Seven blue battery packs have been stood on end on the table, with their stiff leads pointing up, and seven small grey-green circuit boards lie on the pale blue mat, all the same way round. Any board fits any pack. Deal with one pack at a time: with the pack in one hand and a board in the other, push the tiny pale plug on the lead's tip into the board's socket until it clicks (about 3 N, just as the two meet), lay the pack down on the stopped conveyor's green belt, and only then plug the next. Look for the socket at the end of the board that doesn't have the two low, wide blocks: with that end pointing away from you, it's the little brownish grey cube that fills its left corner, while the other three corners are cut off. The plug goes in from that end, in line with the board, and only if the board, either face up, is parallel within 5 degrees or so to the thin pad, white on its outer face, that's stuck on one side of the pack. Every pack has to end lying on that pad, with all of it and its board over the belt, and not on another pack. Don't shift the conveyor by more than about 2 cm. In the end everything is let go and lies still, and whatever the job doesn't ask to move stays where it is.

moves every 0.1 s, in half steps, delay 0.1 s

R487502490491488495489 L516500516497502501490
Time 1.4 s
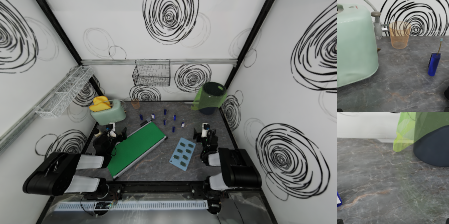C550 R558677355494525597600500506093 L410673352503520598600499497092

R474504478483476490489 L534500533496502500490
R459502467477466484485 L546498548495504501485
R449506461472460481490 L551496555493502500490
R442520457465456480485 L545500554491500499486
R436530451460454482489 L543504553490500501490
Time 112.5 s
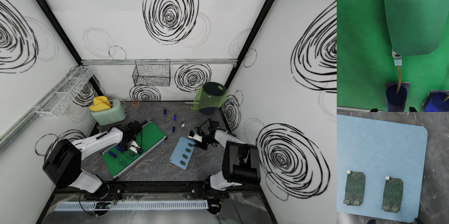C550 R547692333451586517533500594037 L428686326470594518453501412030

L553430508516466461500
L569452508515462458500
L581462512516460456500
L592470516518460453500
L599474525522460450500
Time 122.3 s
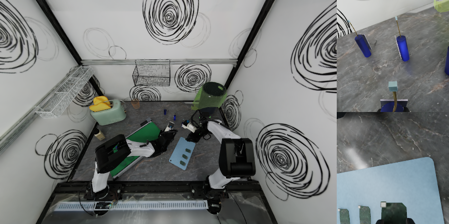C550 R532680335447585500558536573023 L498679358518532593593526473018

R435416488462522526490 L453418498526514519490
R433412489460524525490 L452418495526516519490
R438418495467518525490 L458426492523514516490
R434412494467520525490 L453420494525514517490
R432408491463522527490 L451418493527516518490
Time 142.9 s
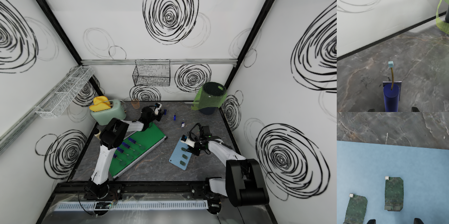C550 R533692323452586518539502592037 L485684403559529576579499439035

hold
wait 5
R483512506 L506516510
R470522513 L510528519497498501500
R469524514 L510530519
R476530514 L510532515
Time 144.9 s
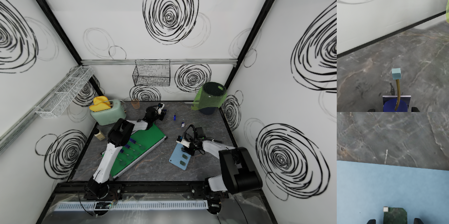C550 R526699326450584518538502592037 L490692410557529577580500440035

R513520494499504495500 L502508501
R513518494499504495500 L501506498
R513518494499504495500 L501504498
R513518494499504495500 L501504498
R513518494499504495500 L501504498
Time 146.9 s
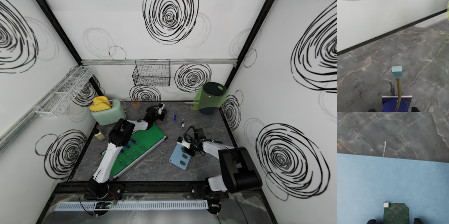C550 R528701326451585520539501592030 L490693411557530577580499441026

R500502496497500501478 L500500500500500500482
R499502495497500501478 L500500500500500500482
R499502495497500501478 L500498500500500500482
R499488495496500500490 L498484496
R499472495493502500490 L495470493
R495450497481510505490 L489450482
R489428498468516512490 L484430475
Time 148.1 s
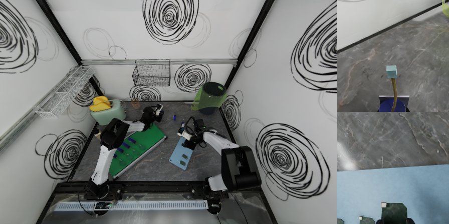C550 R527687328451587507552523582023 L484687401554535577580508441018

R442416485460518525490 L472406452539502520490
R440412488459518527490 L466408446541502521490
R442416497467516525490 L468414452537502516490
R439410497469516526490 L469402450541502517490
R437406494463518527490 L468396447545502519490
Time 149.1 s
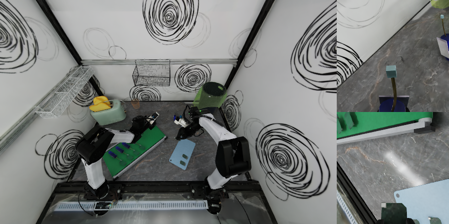C550 R514665330438577485563561548023 L473673378548528583570545445019

R439402493463518527490 L465412441540502518490
R445410496469516526490 L469424445535500515490
R440402496466518527490 L468420443538502517490
R438396492461520528490 L466420439541502521490
R446410494469516526490 L472436449534500517490
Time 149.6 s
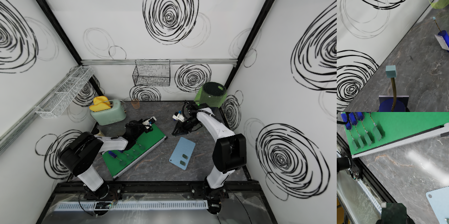C550 R507654331430569479563573527023 L467666367547521586562562451019

R442412492465518528490 L476430449536500518490
R439412490461520528490 L478430450538500522490
R428414493454522531490 L481436441540500527490
R422418492453524533490 L486432444544500528490
R425436489453526533490 L498438455546500529490
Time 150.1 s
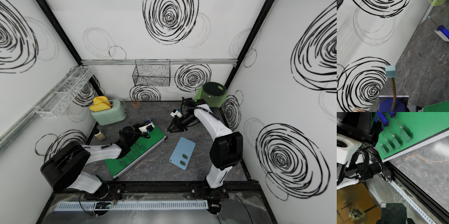C550 R499645331422557474559581499023 L464659357546514588550578461019

R431450492455526534490 L502448464543500529490
R448456493469518530490 L499456478534498522490
R454446499489510528490 L496456484526498511490
R457440503504504525490 L491460488519496504490
R459444499509500524490 L492462486514498499490
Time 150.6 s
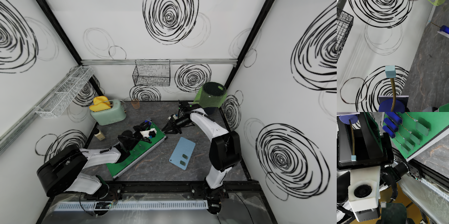C550 R491647330415546473552579469023 L467656352546508588536589473019

R461448496509496521490 L492464486513498498490
R468448495510496519490 L492466486512498495490
R470448496511494520490 L491470488509498496490
R470452499511494518490 L491472488509500496490
R470456499511494518490 L490472490509500496490
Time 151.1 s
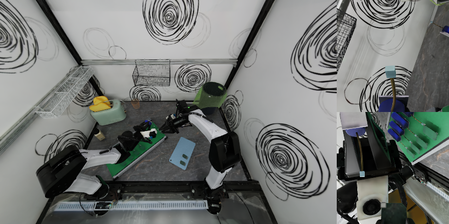C550 R487647332414544475550580467023 L467654352546507589535590475019

R473456498511494518490 L490472490509500496490
R478458499511494518490 L492474493509500496490
R481458496509494517490 L495480497506500497490
R482460494509494517490 L497492498
R482460494507492516490 L498496499
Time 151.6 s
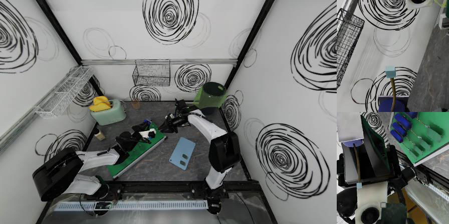C550 R486646332413543476549581468023 L466651351545503589536591478019

R483460493509492517490
R485462494508494514490
R489468496507496511490
R494474499507496508490
R498480499506498506490
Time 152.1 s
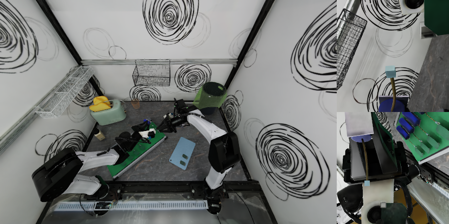C550 R483644332412539474546584470023 L466651350545502589537591479019

R501486498
R502496497
R502498497
hold
hold
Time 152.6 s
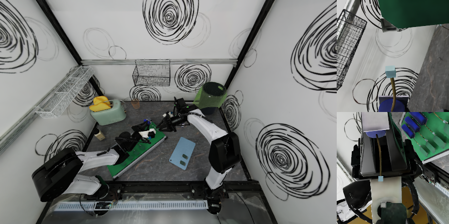C550 R483641332411538475544585472023 L466651350546502589537591479019

R502504501
R502506501
R502506501
R502506501
R502506501
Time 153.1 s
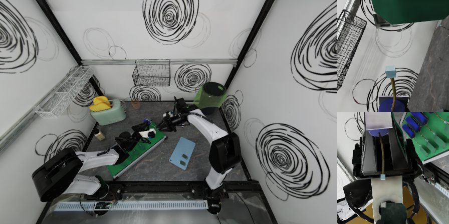C550 R483641331411538475544586473023 L466651350546502589537591479019

R502504501
R502506501 L503502499
R502506501 L506502497
R502506501 L507502495500502500490
R502506501 L510502494
R502504501 L511500493500504500490
R502504501 L511500493
R499510502 L507500495
R498514503 L506500497
R495518509 L506498497
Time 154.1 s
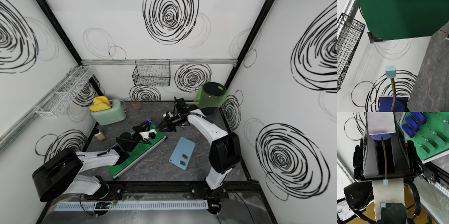C550 R483641331411538474544585472023 L467651349547502588536591478019

R493516517 L507496495501502498490
R490524525503504495490 L515482490505508496490
R488534532503508490490 L522468485509512492490
R487544543508510486490 L537446475515520486490
R484554556513510482490 L550426464522530482490
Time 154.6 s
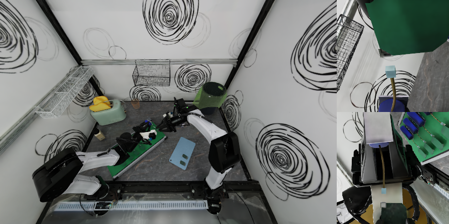C550 R483643332411538475544585472023 L468651349547503588536591478019

R483566566516510479490 L562408453527538477490
R483574578520512477490 L572388442534544473490
R486570573522512478490 L576384440535546472490
R489566567522512478490 L579382439535548472490
R490564566522512478490 L580380437536548470490
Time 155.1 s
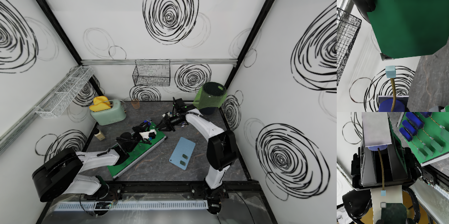C550 R482644334411538474545584470023 L466653350545505589535591477019

R491564564522512478490 L580380437536548470490
R491564564522512478490 L581380436536550470490
R491564564522512478490 L583380437536550470490
R491564564522512478490 L583380437536550470490
R491562564524512479490 L583380437536550470490
R491562564524512479490 L583380437536550470490
R491562564524512479490 L583380437538550471490
R491562564524512479490 L583380437538550471490
R491562564524512479490 L583380437538550471490
R491562564522512478490 L583380437538550471490
R500500500500500500490 L500500500500500500490
hold
L504496498
R500504504 L507492495
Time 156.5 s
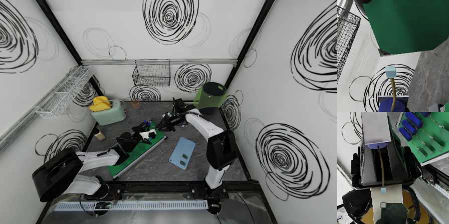C550 R482644334412538474545584470023 L466653350544506590535591477019

R500504504 L507492495
R497510510502496504490 L513488494504506498490
R494516515504490509490 L516482493505508496490
R491522520505492507490 L520474489508512493490
R486526524504494505490 L528464484510516490490
R485538538509500496490 L546434471519526483490
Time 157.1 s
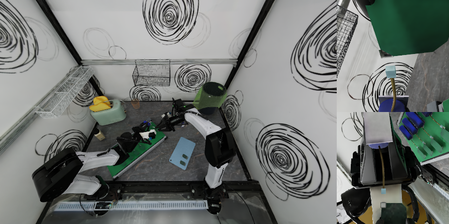C550 R481646334411536471544585471023 L465654350543507590534591476019

R483550553515502490490 L564408461527536477490
R484548551515504490490 L567404460527536477490
R483562562520506486490 L583382444535548472490
R485560558521506484490 L586380443536550470490
R486558557521506487490 L586380443536550470490
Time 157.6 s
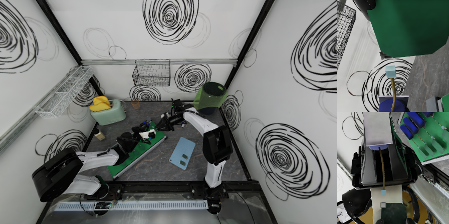C550 R480647335411534469543585471023 L464655351541509591534591476019

R487556555522506485490 L587378441536550470490
R490558554522506485490 L588378440536550470490
R490556554522506485490 L588378440536550470490
R490556554522506485490 L589378441536550470490
R490556554522506485490 L589378441536550470490
R490556554522506485490 L589380441536550470490
R489556551522506485490 L589378441536550470490
R491556552522506485490 L589378441536550470490
R491556552522506485490 L589378441536550470490
R491556552522506485490 L589378441536550470490
R491556552522506485490 L589378441536552470490
R500500500500500500490 L500500500500500500490
hold
L504498498
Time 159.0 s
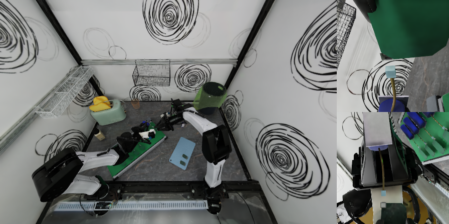C550 R480647336411534469543585470023 L463656351540509591534591476019

R500504504 L509492496
R500504504 L509492496
R498508503501496503490 L509486496505504496490
R496514502498490508490 L512482495506506494490
R495520504497492505490 L515474495507506492490
R493522505496494502490 L519466495509508492490
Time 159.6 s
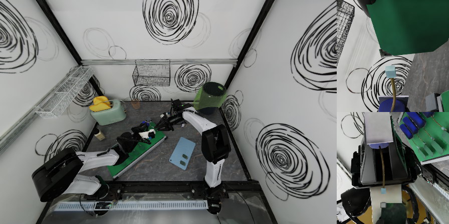C550 R480648336412534467543586472023 L463657351539510591533591475019

R491524508 L526454492514512487490
R486526513499500497490 L531442490516514484490
R485534519500500496490 L538430485520520481490
R483542525502502492490 L549416480525524477490
R481552533506502490490 L560404472528532475490
